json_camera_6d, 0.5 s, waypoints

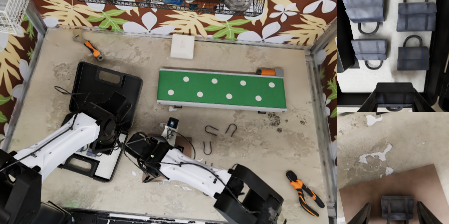R -2 118 862, 16 -12 98, 94 32 -12, 65. L -200 104 839, -13 36 92, 32 -87 38, 45. Camera 875, 1 -37 -93
{"right": {"position": [-0.002, 0.118, 0.862], "rotation": [0.294, -0.941, -0.169, 0.942, 0.316, -0.116], "gripper": 0.065}, "left": {"position": [-0.200, 0.104, 0.839], "rotation": [-0.938, -0.347, 0.007, 0.323, -0.867, 0.381], "gripper": 0.045}}

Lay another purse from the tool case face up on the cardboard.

{"right": {"position": [0.003, 0.121, 0.867], "rotation": [0.289, -0.941, -0.177, 0.941, 0.313, -0.131], "gripper": 0.066}, "left": {"position": [-0.198, 0.098, 0.830], "rotation": [-0.942, -0.336, 0.009, 0.316, -0.876, 0.364], "gripper": 0.037}}
